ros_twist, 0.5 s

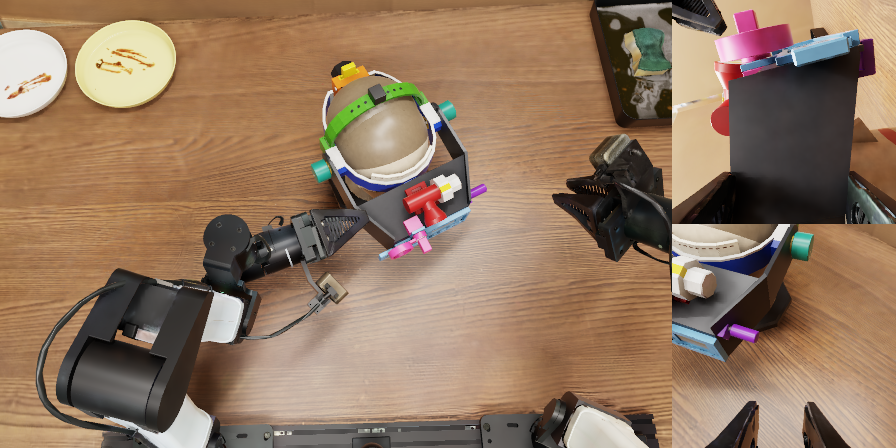R 296 -250 220, 57 58 -58, 71 -71 -1, 23. L 296 17 149, 32 -95 -3, 24 11 -97, 52. Camera 36 34 888, 33 1 -94, -3 -100 -3

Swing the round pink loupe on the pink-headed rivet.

right_twist: {linear: {x: 0.000, y: 0.000, z: 0.000}, angular: {x: 0.00, y: 0.00, z: 0.00}}
right_gripper: {position: 0.022}
left_twist: {linear: {x: 0.002, y: 0.001, z: 0.001}, angular: {x: 0.00, y: -0.01, z: 0.01}}
left_gripper: {position: 0.076}
